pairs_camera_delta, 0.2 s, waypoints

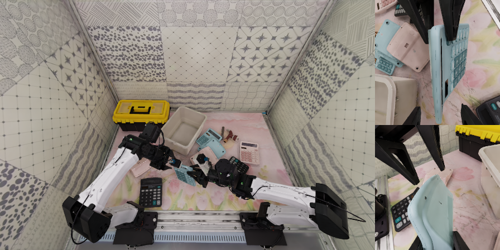R 17 215 716, -87 -6 49, 44 -57 70, 31. L -77 176 716, 55 47 69, -38 88 -29, 45. Camera 883, 0 -64 -77

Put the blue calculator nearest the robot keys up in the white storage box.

R: position x=+0 y=+0 z=+0 rotation rx=-0.3 ry=-0.2 rz=-0.2 grip=-31 | L: position x=+12 y=+8 z=+25 rotation rx=+1.5 ry=-1.9 rz=-1.6 grip=-1
